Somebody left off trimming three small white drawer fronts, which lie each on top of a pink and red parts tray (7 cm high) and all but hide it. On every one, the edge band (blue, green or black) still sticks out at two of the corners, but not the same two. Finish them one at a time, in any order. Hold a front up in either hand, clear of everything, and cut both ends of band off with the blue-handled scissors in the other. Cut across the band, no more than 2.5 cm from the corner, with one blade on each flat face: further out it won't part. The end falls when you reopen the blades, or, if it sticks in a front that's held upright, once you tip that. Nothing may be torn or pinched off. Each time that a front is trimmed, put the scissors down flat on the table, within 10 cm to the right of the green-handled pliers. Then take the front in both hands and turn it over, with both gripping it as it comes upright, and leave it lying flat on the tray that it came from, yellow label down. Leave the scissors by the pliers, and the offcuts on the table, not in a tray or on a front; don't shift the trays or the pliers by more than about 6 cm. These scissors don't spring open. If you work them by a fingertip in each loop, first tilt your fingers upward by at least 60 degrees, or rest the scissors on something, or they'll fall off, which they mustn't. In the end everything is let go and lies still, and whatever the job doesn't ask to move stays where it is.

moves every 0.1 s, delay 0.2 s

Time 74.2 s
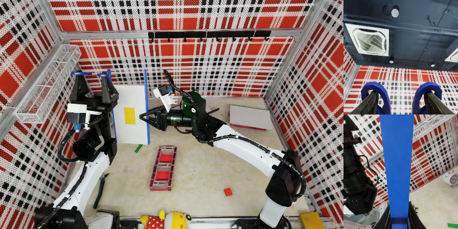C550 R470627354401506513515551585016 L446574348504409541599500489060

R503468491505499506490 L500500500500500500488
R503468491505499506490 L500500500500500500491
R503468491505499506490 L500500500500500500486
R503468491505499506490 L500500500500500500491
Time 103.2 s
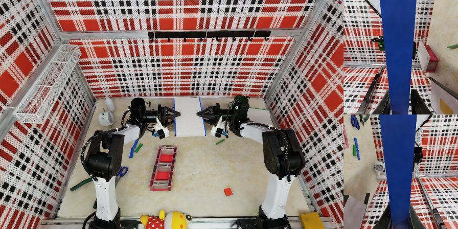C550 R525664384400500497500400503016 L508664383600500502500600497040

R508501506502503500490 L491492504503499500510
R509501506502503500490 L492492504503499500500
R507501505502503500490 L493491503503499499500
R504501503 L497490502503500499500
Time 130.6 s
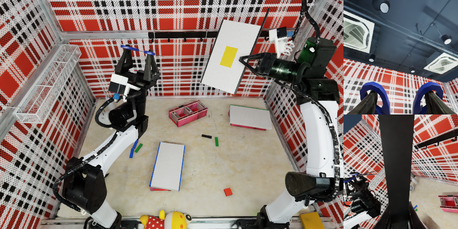C550 R551589382416507554545564562016 L473567364513407534593499463065

R430534521502494495490 L451518477496485501500
R429532519503495495490 L459519481496487501500
R429532516504495496490 L472520490495490501500
R428530514505496496490 L480520499494493501500
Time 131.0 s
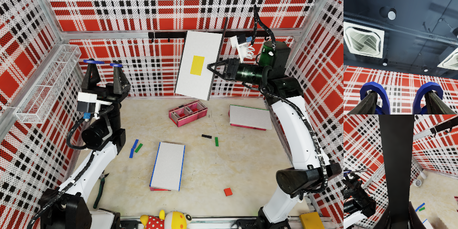C550 R526597383409511541538564567016 L453569350506407536598499481065

R428528511507496497490 L491516508494496501500
R428525508509496498490 L497513514494498501500
R428521504510497500490 L501512518494500501500
R429517501512497501490 L501512519494500501500
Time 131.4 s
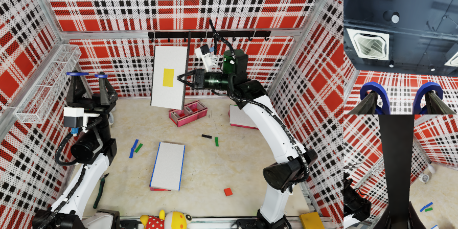C550 R501609381406516530533564569016 L446571344503407536599499489065

R429514498513498503490 L501512519494500501500
R429513497513498504490 L501512519494500501500
R429515496513499505490 L501511518495500501500
R430517495513499505490 L502509516495500501500
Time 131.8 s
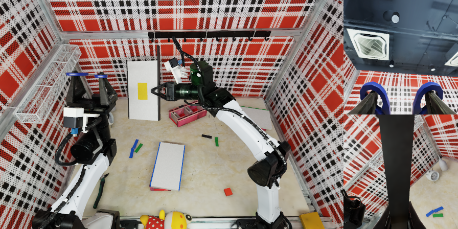C550 R477619377404518522529562573016 L446572344503407536599499489065

R431519493513500506490 L502506510497501500500
R432520491513501507490 L501502503
R448509492513502508490 L501499498
R464497493512502509490 L500499498
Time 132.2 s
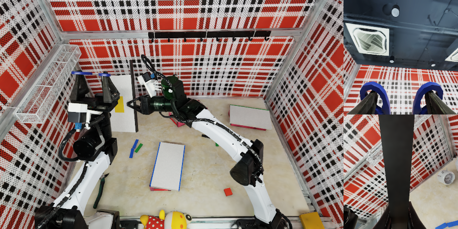C550 R454631370403517516523559578016 L446574349504409541599499489065

R483481499512503509490 L500499498
R494468502512503510490 L500499498
R500468508511504510490 L500499498
R500472508510504508490 L500499498
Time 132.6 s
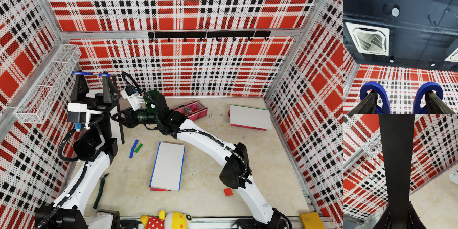C550 R441638363402516513520557580016 L446575349504409541599499489065

R501476508509504507490 L500499498
R501478508508503506490 L500499498
R501478508508503506490
R501478507508503506490
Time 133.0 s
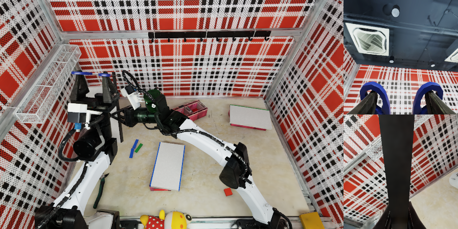C550 R441636363402514514520556581016 L446574348504409541599499488065

R500483506507503506490
R500492505505502504490
R500498504
R500503503
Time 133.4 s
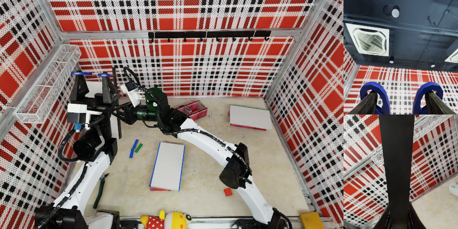C550 R441630364402508516518552584016 L446574348504409540599499488065

R500506502
R500506502
R500507502
R500507502
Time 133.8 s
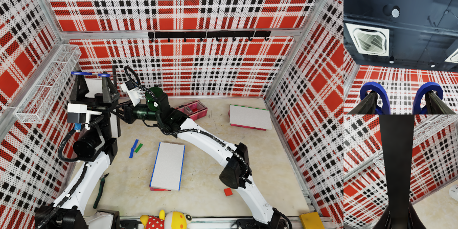C550 R441629364402506517517550585016 L446574348504409540599499488065

R499507502
R499507501
R499507501
R499506501
R499505500
R499503500
R500503500
R500503500
